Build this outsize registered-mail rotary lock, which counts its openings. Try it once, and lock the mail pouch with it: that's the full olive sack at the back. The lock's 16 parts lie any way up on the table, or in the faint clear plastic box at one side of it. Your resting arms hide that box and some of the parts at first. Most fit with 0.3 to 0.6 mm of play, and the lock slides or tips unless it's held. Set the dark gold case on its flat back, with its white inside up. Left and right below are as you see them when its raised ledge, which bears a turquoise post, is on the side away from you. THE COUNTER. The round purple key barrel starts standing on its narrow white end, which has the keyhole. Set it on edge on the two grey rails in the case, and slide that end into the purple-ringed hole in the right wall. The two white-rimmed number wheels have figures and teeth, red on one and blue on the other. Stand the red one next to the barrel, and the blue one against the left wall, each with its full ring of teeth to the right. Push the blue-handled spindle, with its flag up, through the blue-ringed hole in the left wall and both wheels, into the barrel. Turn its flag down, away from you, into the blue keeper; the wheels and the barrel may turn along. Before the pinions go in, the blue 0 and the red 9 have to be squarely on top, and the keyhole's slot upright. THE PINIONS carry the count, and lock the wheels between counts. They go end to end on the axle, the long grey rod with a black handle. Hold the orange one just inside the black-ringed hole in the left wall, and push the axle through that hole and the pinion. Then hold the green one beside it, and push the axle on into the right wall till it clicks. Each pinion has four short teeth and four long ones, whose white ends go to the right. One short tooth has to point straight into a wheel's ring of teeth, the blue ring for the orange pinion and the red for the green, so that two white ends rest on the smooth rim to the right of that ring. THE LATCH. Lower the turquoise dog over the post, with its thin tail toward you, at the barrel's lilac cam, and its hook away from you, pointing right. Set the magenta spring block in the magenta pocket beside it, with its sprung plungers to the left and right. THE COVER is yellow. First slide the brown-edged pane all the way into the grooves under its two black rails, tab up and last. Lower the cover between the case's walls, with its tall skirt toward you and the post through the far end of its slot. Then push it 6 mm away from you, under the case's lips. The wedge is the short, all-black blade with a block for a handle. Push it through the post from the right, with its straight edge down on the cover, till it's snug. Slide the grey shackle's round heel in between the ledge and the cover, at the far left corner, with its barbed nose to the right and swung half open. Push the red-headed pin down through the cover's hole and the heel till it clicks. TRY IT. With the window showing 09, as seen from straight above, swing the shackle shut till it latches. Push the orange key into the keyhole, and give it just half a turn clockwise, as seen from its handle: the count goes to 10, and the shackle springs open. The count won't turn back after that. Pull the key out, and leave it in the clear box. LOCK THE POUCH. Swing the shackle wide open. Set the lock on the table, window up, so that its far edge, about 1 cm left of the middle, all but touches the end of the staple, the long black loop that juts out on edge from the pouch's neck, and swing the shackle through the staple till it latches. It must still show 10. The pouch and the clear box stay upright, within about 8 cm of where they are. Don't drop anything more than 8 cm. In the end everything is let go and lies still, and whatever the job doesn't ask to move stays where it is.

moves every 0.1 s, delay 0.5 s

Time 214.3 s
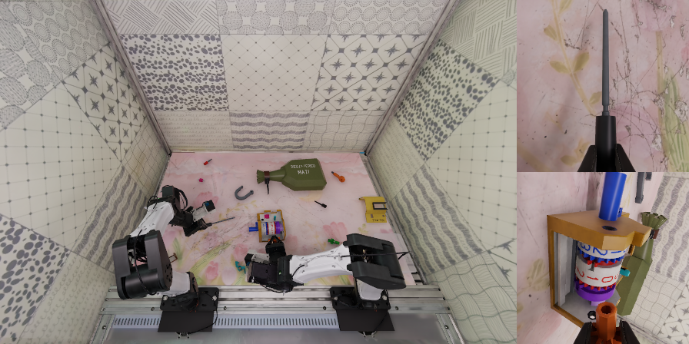C551 R514704325496543590483411542022 L445706338548586516540494409014

R494497503505500505490 L523503487503511488490
R498499501504501504490 L522504488502509489490
R499500500503501503490 L520503492502506491490
R500501500503501502490 L517501496501503492490
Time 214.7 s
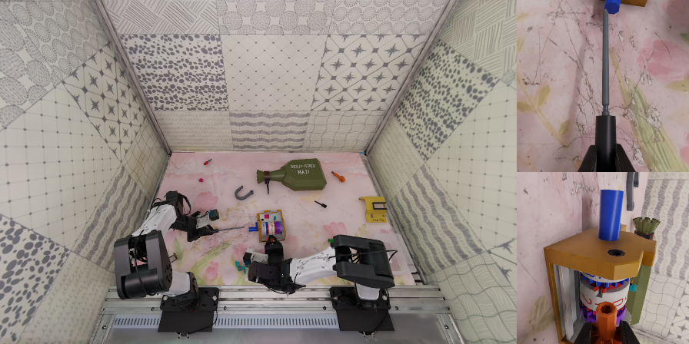C551 R511709331493537593494407536022 L452706333560579510517499402014

R501501500503501502490 L517501496500501493490
R501500500502501501490 L516501496499500494490
L516502496499499494490
R500498501 L515501496498499494490
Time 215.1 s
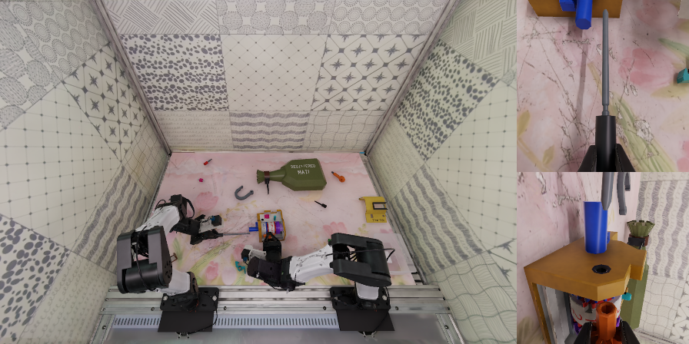C551 R509708332492535593496406535022 L456709331565576505508500400014

L513500496498499494490
L511498496498499494490
L509497494498499494490
L508497493497499494490
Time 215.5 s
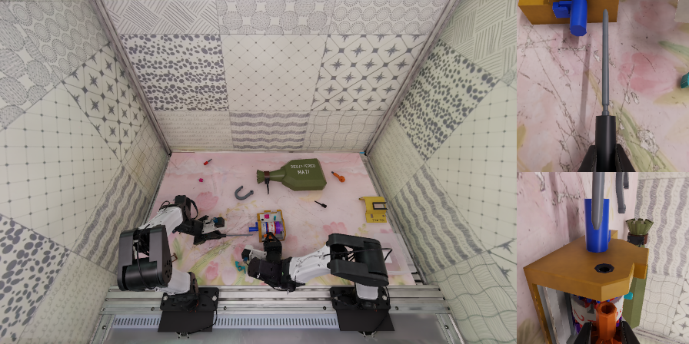C551 R510708332492533594497406533022 L459710331566575505505502400014

L508496492497499494490
L508496493497499494490
L507496494497499495490
L505496496499500497490
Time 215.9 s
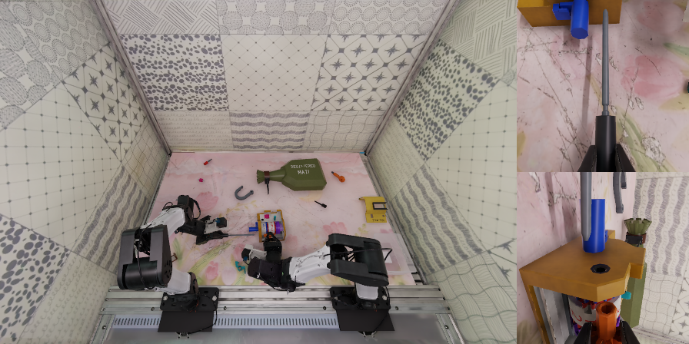C551 R510708332492533594498406533022 L460711332566575506506503400014

L503497497
L501498497
L500499498
hold
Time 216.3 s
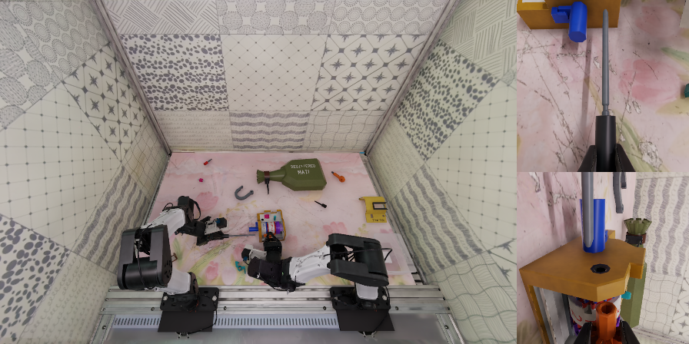C551 R510708332492533594498406533022 L461711331568573505507501400014

hold
hold
hold
hold
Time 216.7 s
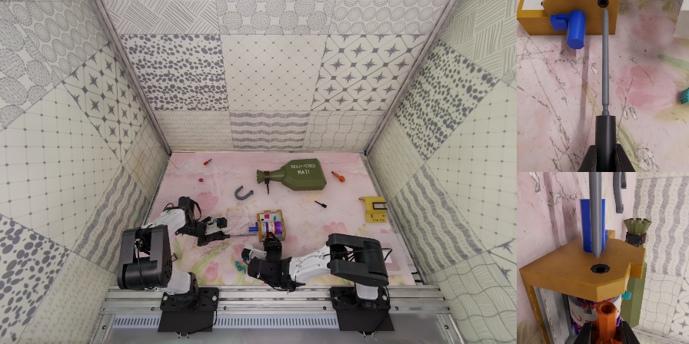C551 R510708332492533594498406533022 L462711330570571505507500400014

hold
R499500501 L502501500500499500490
R498501502501500501490 L503501500501498499490
R497502503 L503501501
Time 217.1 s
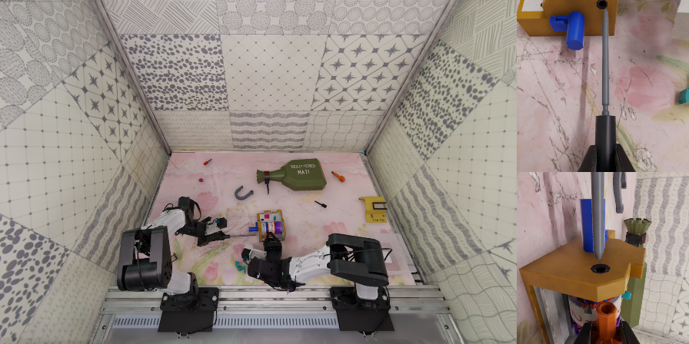C551 R510708332493533594498406533022 L462710330570571505507500400014

R495503503 L502500505
R495504503501501501490 L501499507
R495504504 L501499506
R495502504 L500499506
R496500504 L500499506
R497499504 L500499505
R497499503 L500499503
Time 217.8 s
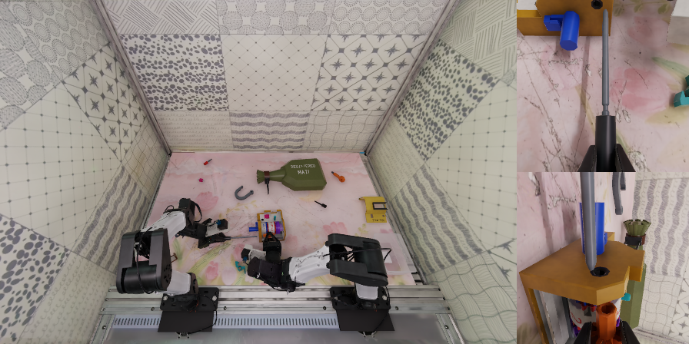C551 R509709332492532594498405532022 L463711329570571505508499400014

R497499503 L500500502
R497499503
R497499503
R498499502
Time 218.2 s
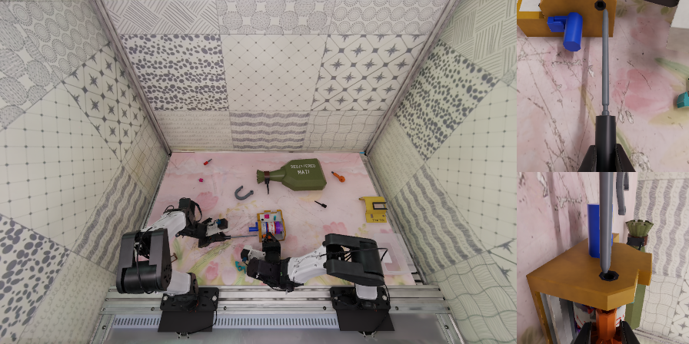C551 R509709332492533594497405532022 L463711330570571506508501400014

R499499501
hold
hold
hold
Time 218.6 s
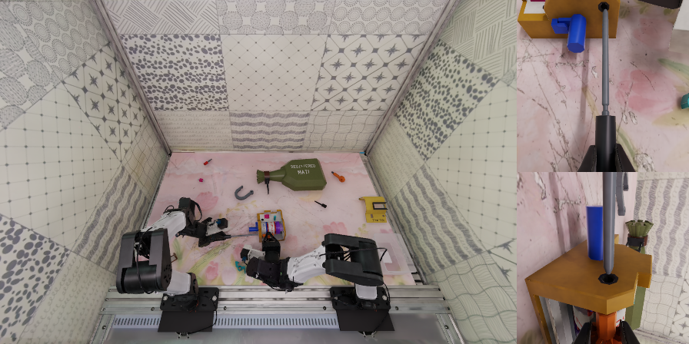C551 R509710333492532594498405532022 L463711330570571507508502400014

L502500500
L503500499
L505500500
L505500500
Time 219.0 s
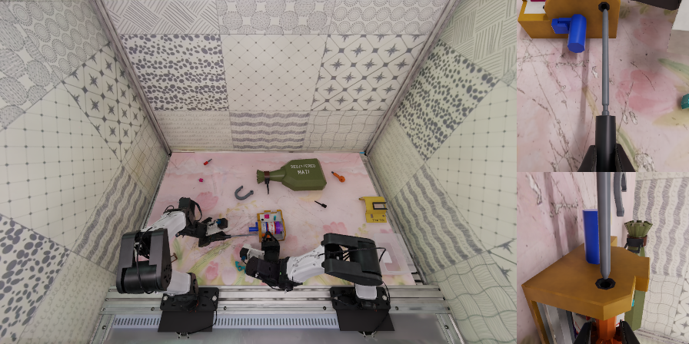C551 R508709333493532595499405532022 L463711330570571507508502400014

L505500500
L505499501
L505499501
L506499501
L504500500
L502500500
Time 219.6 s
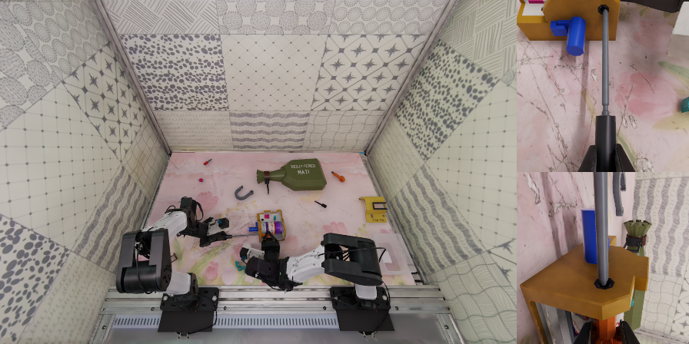C551 R508709333493532595499405532022 L465711330570571506508501400014

hold
hold
hold
R500499500
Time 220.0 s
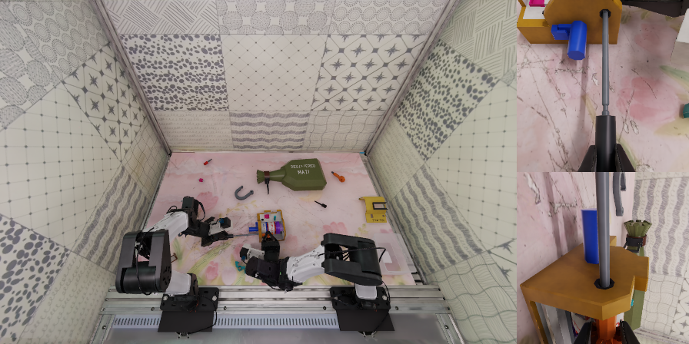C551 R508709333493532595499405532022 L466711331570571507509501400014

R500499501
R500498501
R500498502
R500498502
R500498501
R498498500
R497499500
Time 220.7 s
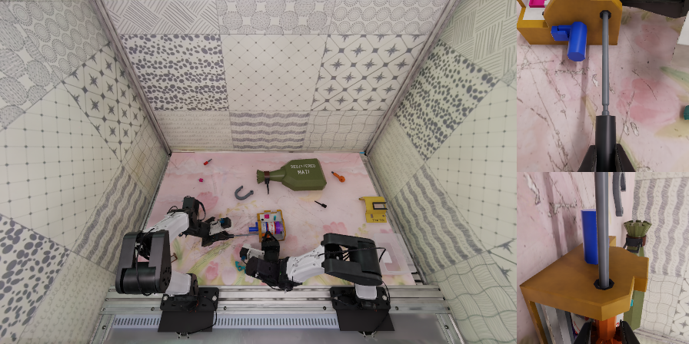C551 R508709333493532595499405532022 L466711331570571507509501400014

R497499500
hold
hold
R498500499
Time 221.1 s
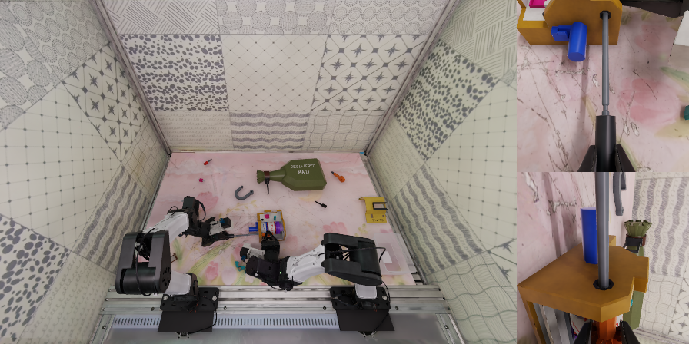C551 R508709333493532595499405532022 L466711331570571507509501400014

hold
hold
hold
hold
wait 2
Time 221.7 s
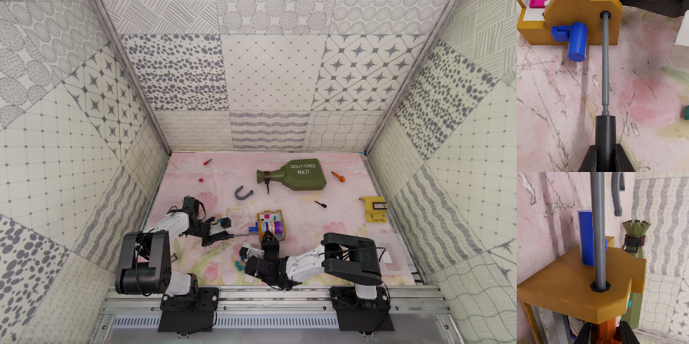C551 R508709334493531595498405531022 L466711331570571507509501400014

R499501501
R500501503
R500502503
R499502503
R499503503
R498503503
R498503502
R498504500
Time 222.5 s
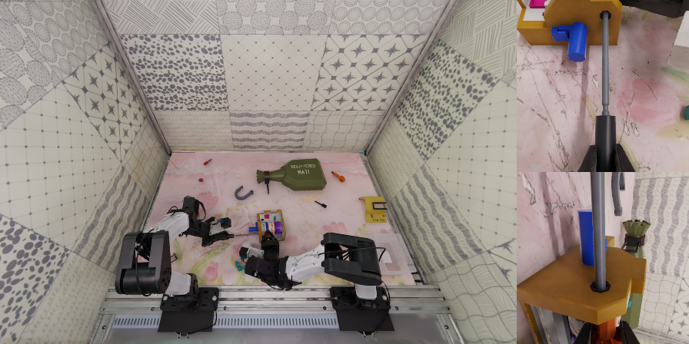C551 R508709334493531595499405531022 L466711331570571507509501400014

R499503499
R499503499
R499502499
R499502499
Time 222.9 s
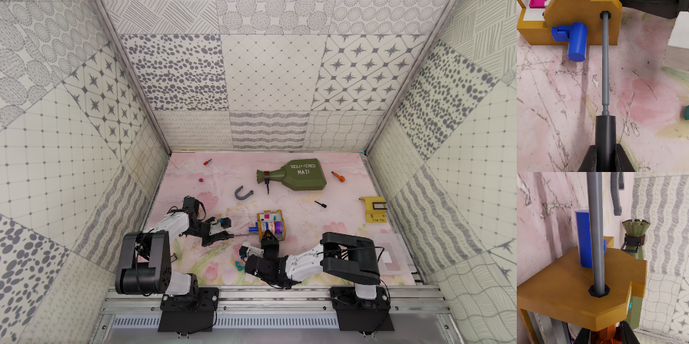C551 R508709335494531595499405531022 L466711331570571507509501400014

R499502499
R499502499
R499502499
R499502500
R499502500
R499502499
R499502499
R499502499
R499502500
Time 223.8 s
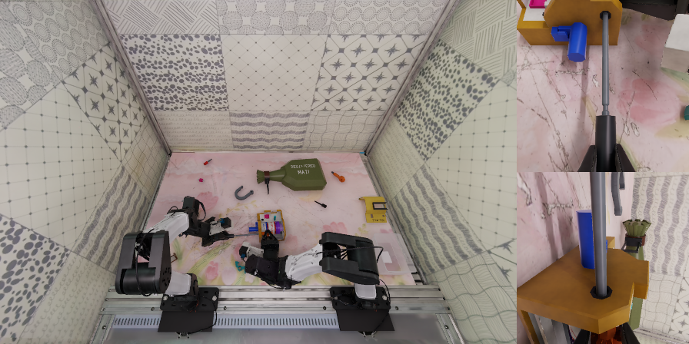C551 R508709335494531595499405531022 L466711331570571507509501400014

hold
hold
R500501499
R500501500
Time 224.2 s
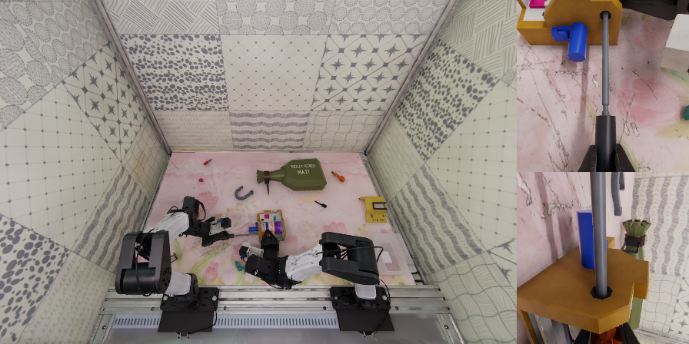C551 R508709335494531595499405531022 L466711331570571507509501400014

R500502500
hold
hold
hold
hold
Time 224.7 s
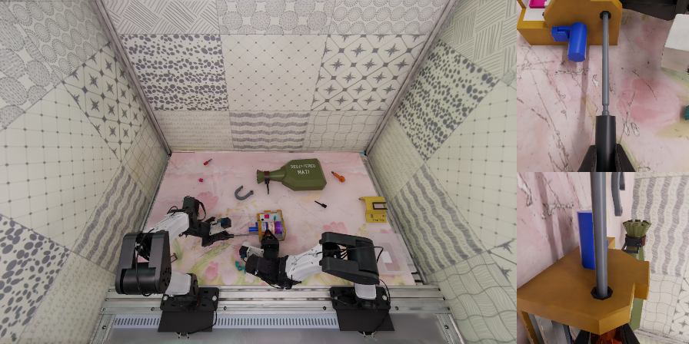C551 R508710335493531595500405531022 L466711331570571507509501400014

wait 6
R498500499500499500490 L502500500
R496499498500499501490 L504500500
R495499498500498502490 L505500500
R494498498499498503490 L506500500
R492498497499497503490 L507500501
R490497496499497504490 L507501501
R490498496499497504490 L507501501
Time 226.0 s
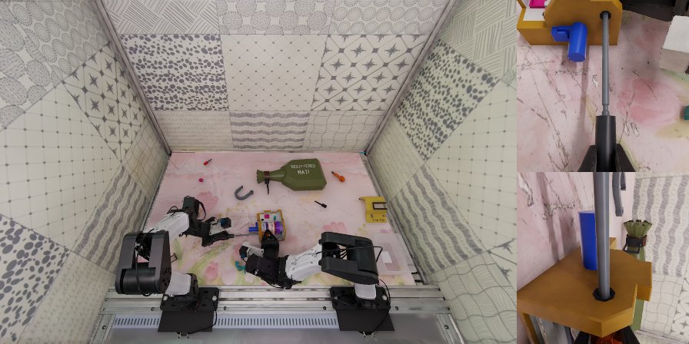C551 R508710335493531595499405531022 L466711331570571507509501400014

R490498496499497504490 L507501501
R490498496499497504490 L507501501
R491497497499497504490 L508501501
R490497497499497505490 L507501501
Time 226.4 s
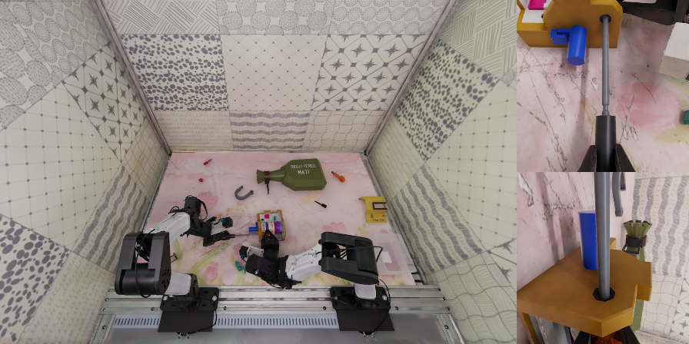C551 R508710335493531595499405531022 L468710331570571506509500400014

R490497497499498505490 L507500501502502498490
R490497497499498504490 L507500501502502498490
R491497497499498504490 L506500501502502497490
R491497497499498504490 L506500501502502497490
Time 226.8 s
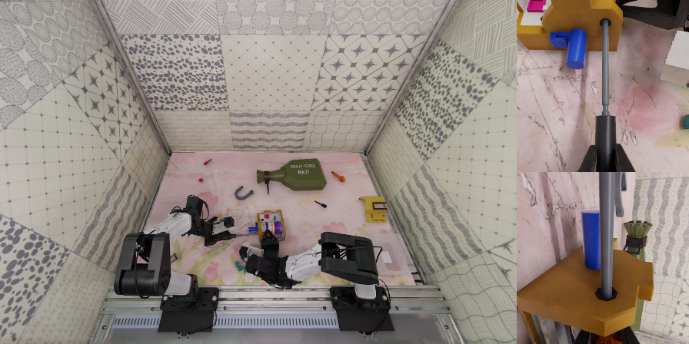C551 R508710335493531595499405531022 L469710331570572506509500400014

R491497497499498504490 L505500501502501497490
R495497499499499503490 L504500501
R498498500500500501490 L502501501501500498490
R500498501 L502501501
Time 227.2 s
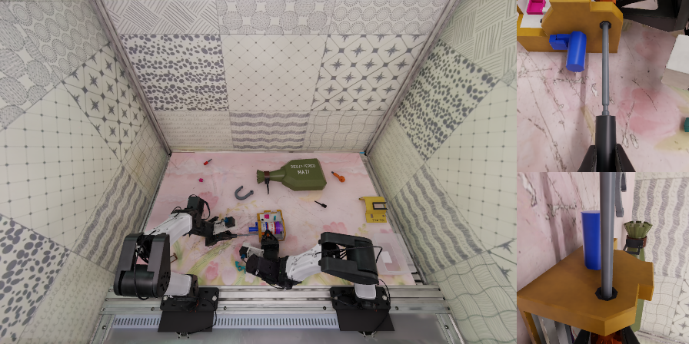C551 R508710335493531595499405531022 L469710331569572507509500400014

R502499502500501499490
R505499502501502498490
R505499502
R505499502
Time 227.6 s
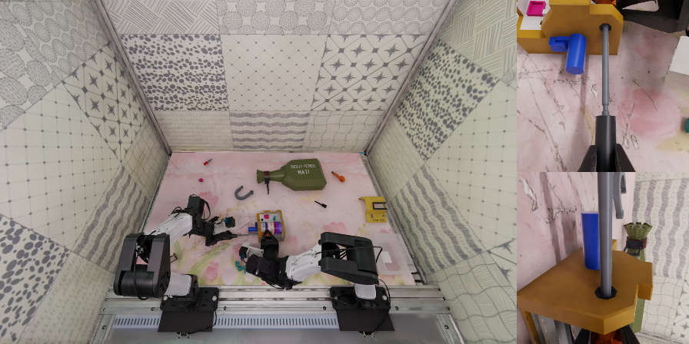C551 R507710335492531595500405531022 L470710331570571507509501400014

R505499502
R505499502
R505499502
R505499502
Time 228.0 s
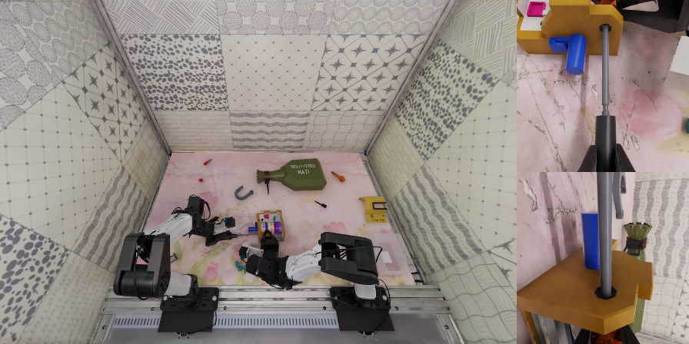C551 R507710335492531595500405531022 L470711331570571507509501400014

R505499502
R504500502
R504500502
R504500502
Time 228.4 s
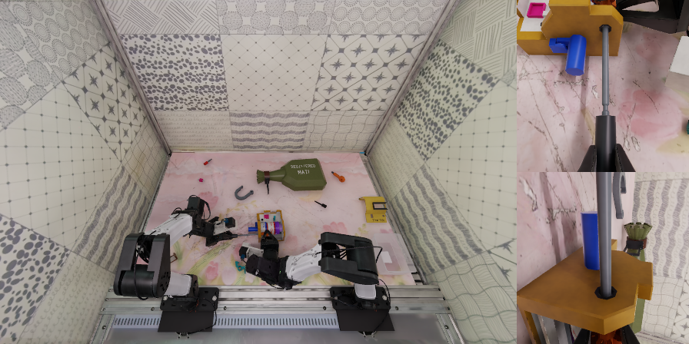C551 R507710335492531595500405531022 L470711331570571507509501400014

R504500501
R503500501
R503500501
R503500501
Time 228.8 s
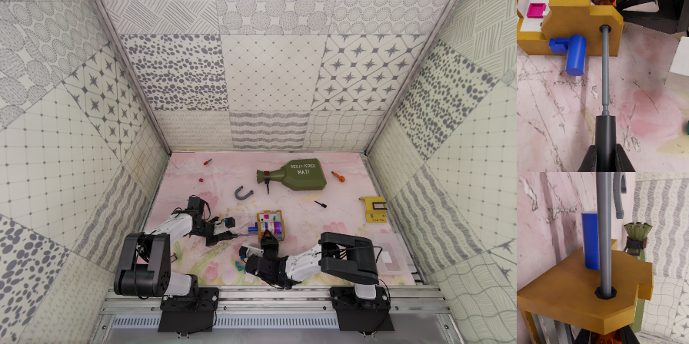C551 R507710335492531595499405532022 L470711331570571507509501400014

R503500500
R502500500
R503500500
R503500500
R502500500
R503500500
R502500500
R502500500
R502500500
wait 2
R498499498500499501509 L504500500
R494499497499499502500 L509500499500501500490
R491498496499499503500 L512500500
R489498496499499504500 L513500501500502500490
R487497496499498506500 L513500501
R485497496498498507500 L513500501
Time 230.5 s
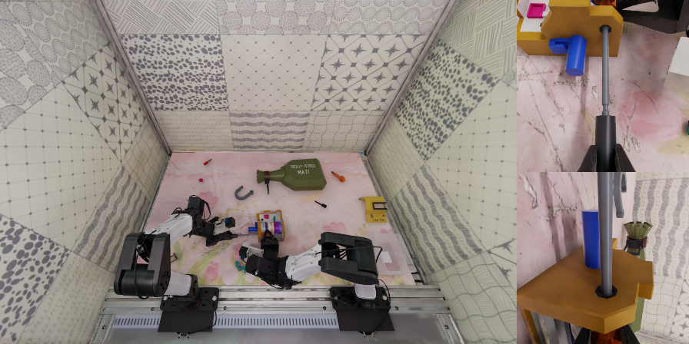C551 R508710335493531595499405531022 L470711331571571507509501400014

R485497496498497507500 L510499500500501500490
R485497496499497507500 L507498500501501499490
R485497496499497507500 L505497500
R485497496499497507500 L505496499501501498490
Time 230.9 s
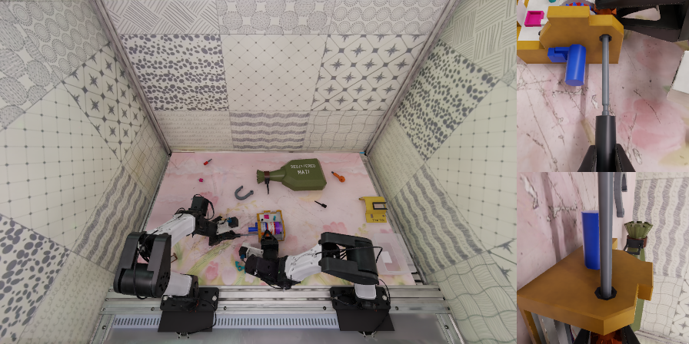C551 R507710334493532595499405532023 L474711331571570506507502400014

R485497496499497507500 L504496499
R485497496499497507500 L504496498
R488497498499498505500 L502498499
R491498499499499504500 L500499499501501500490
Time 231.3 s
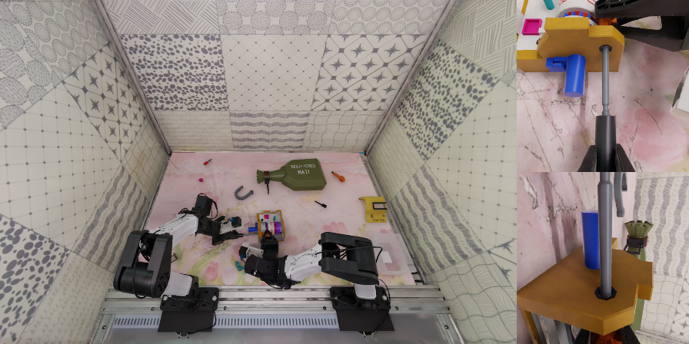C551 R507710334493532595499405532023 L476711332571570506507501400014

R495498500499500503500 L499500499500500501490
R498499501500500501500
R501500502500501500500
R503500502
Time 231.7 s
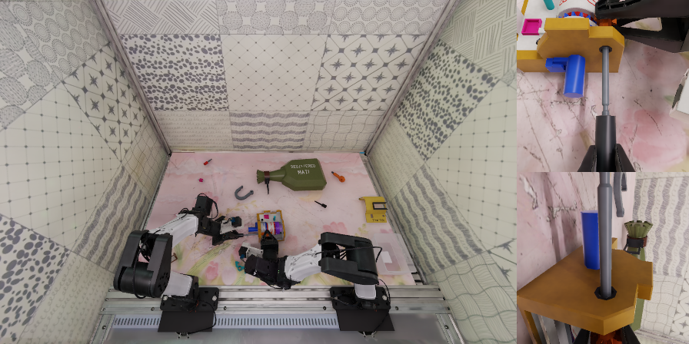C551 R507710334494531595499405531023 L476711332571570506507501400014

R503500502
R502500502
R502500502
R503500502
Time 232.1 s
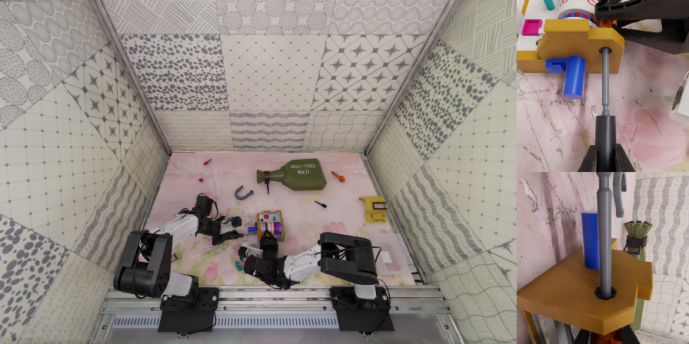C551 R507710334494531595499405531023 L476711332571570506507501400014

R503500502
R502500502
R502500502
R502500502
R502500501
hold
R501500500500500500516
R500500500500500500516
R501500500500500499509
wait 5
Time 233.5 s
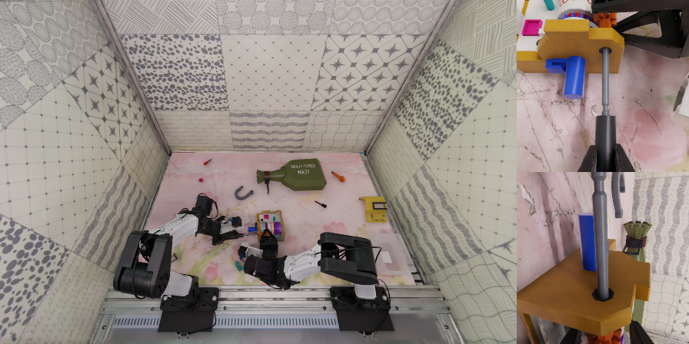C551 R507710334493531595501405531038 L476711332571571506507501400014

R501499494500500499500
R500497489500500500500
R502491479499500500500
R502485470499501500500
R512482479494505495500
R522482492490509490500
R536488501485511486500
R545495504481511483500
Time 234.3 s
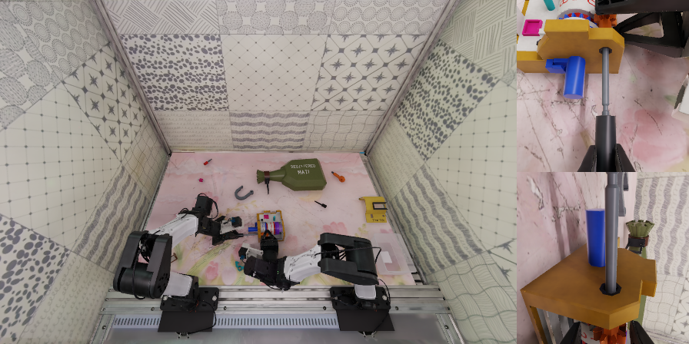C551 R507711332493533594499406533038 L476711332571571506507501400014

R551499502477511483500
R551500500476510484500
R550500498475509486500
R550500497474508488500
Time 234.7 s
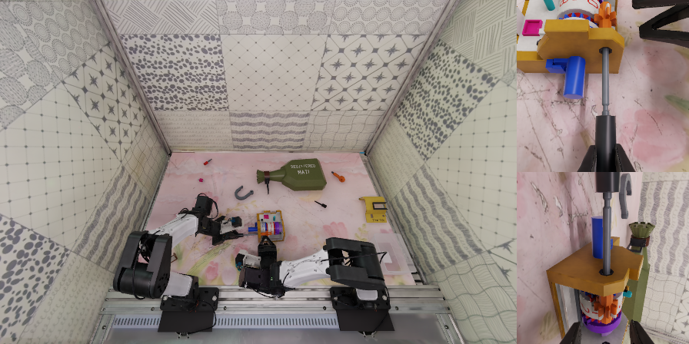C551 R507706327498540592497408540038 L476711332571571506507501400014

R550501497473508490500
R550501496472507491500
R551503495471506493500
R551505492470505494500
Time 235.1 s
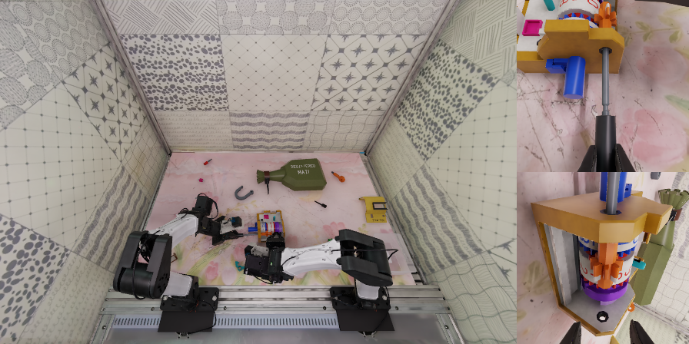C551 R520705329514558580491420559038 L476711332571571506507501400014

R552507491470505496500
R551508489469504498500
R550509488470504501500
R548508487470503503500
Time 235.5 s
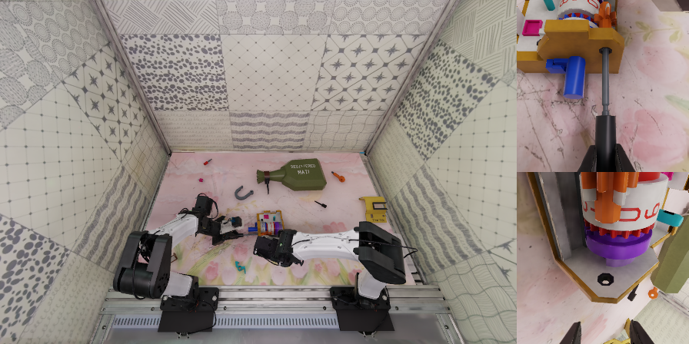C551 R533705331525574562496437577038 L476711332571571506507501400014

R545508487471503506500
R542508486471502509500
R539509485473502512500
R533508484475501513500
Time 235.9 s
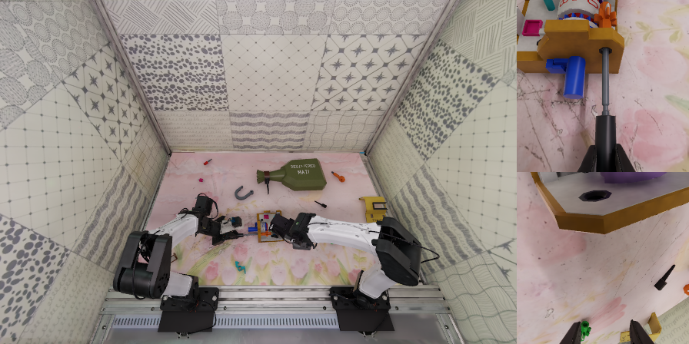C551 R549706333530587538506458591038 L476711332571571506507501400014

R522506483480499511500
R515505483483498512500
R512505484484498511500
R512505485485499511500
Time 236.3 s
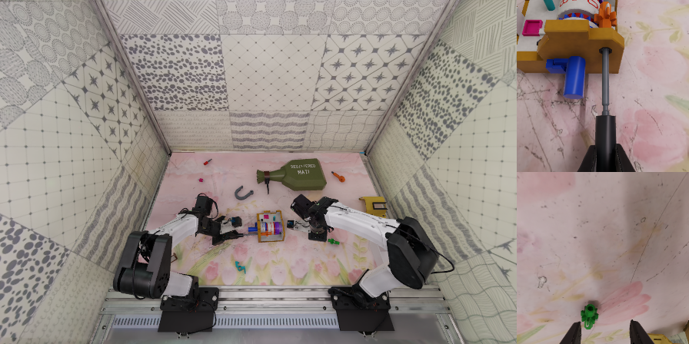C551 R564707335525596514520481596038 L476711332571571506507501400014

R511504485486500510500
R505504485488498508500
R502505486489499508500
R502505487489500509500
